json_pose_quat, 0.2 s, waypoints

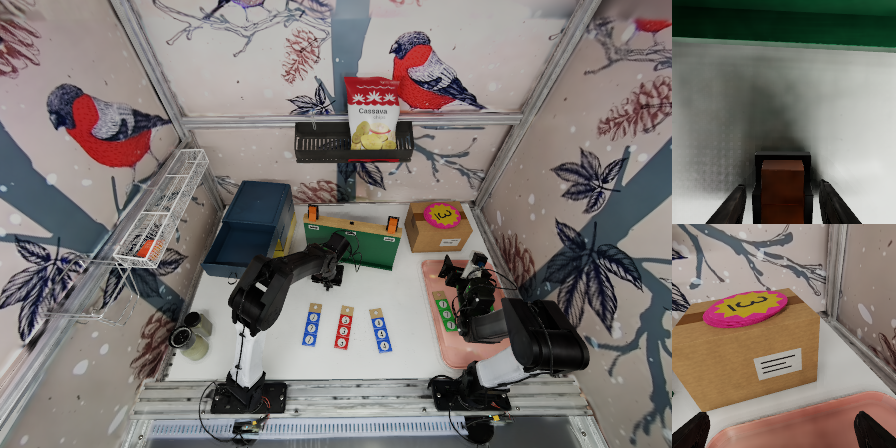R 362 -353 127, 97 -20 -15, -22 -97 -9, 96. L 363 87 18, 25 -4 -97, -17 -99 0, 45. Camera -116 61 899, 64 0 -77, -1 -100 -1
{"right": {"position": [0.362, -0.353, 0.127], "rotation": [0.036, 0.750, -0.115, 0.650], "gripper": 0.096}, "left": {"position": [0.363, 0.087, 0.018], "rotation": [0.011, 0.988, -0.085, 0.127], "gripper": 0.045}}

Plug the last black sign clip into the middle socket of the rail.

{"right": {"position": [0.362, -0.352, 0.127]}, "left": {"position": [0.363, 0.087, 0.019], "rotation": [0.011, 0.988, -0.084, 0.130], "gripper": 0.026}}
